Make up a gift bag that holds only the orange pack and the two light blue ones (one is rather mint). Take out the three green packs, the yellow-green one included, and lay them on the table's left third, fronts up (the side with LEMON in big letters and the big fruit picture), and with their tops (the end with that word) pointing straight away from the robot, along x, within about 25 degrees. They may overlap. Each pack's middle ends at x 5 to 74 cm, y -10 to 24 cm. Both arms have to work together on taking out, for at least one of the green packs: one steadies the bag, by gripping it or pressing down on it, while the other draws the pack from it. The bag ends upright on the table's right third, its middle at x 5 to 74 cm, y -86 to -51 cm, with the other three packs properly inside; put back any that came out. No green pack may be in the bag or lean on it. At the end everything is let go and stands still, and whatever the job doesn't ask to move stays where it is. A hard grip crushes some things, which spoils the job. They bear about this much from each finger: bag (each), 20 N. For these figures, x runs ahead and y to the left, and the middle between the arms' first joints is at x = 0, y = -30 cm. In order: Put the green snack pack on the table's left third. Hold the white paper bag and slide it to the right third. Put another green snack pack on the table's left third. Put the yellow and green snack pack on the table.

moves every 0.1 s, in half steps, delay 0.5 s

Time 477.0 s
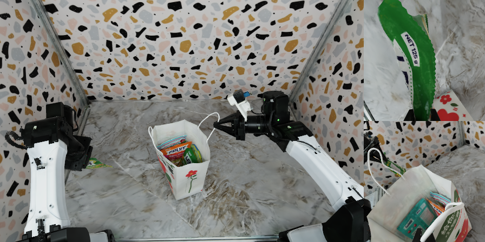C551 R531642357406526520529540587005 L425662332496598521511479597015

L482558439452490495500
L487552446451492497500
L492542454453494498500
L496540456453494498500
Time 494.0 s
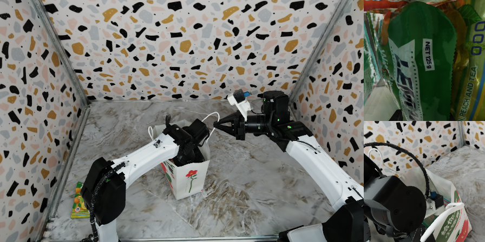C551 R531642357405526520529539587005 L514691342520598509589478540036

L473492507498492515494
L479494509500494512494
L484496512499494509494
L490498513501494505494
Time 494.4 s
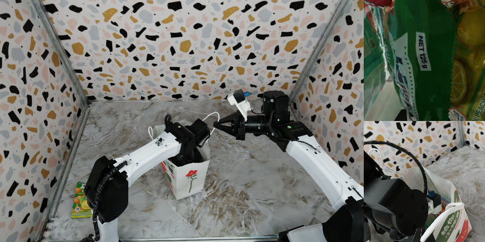C551 R531642357405526520529539587005 L511691340513599505589486543028

L494498515502494504494
L495498516503496502494
L499498518503496502494
L502500517504498500494
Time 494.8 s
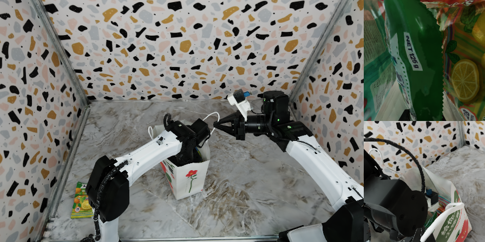C551 R531642357405526520529539587005 L508691339508600503589491544022

L505500515504498498507
L505500512
L505500512
L505500512
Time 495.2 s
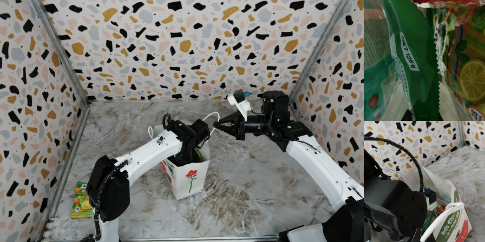C551 R531642357405526520529539587005 L507690338505600502589494545019

L503500511
L502500508
L501500505
hold
